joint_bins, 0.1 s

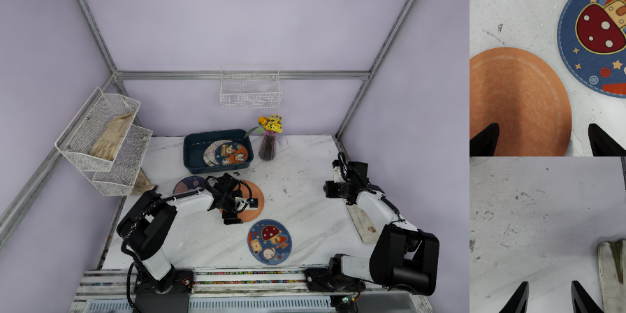R joints -14 75 44 -26 -8 -12, 322 -357 109, 55 0 -83, 0 -100 0, 43. L joints -40 96 53 -22 18 53, 249 25 55, 10 -51 -86, -98 7 -16, 87. Camera -131 58 877, 64 -1 -77, -2 -100 0

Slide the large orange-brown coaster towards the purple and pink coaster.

128 128 128 128 128 128 114 128 128 128 128 128 128 240
